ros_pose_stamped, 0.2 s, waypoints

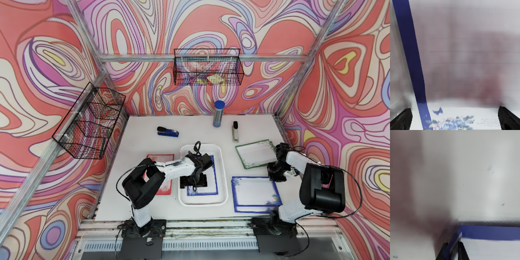R 229 -359 21, -1 1 -100, -100 1 1, 12. L 196 72 21, 0 1 -100, 5 -100 -1, 91. Camera -123 64 882, 64 0 -77, -1 -100 0
right_pose: {position: {x: 0.2292, y: -0.3594, z: 0.0210}, orientation: {x: 0.704, y: -0.710, z: -0.007, w: 0.002}}
right_gripper: {position: 0.0121}
left_pose: {position: {x: 0.1959, y: 0.0715, z: 0.0206}, orientation: {x: -1.000, y: -0.024, z: 0.001, w: 0.003}}
left_gripper: {position: 0.0907}

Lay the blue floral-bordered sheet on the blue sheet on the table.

right_pose: {position: {x: 0.2396, y: -0.3590, z: 0.0149}, orientation: {x: 0.704, y: -0.710, z: -0.002, w: 0.001}}
right_gripper: {position: 0.0203}
left_pose: {position: {x: 0.1965, y: 0.0726, z: 0.0124}, orientation: {x: -1.000, y: -0.020, z: 0.003, w: 0.013}}
left_gripper: {position: 0.0914}
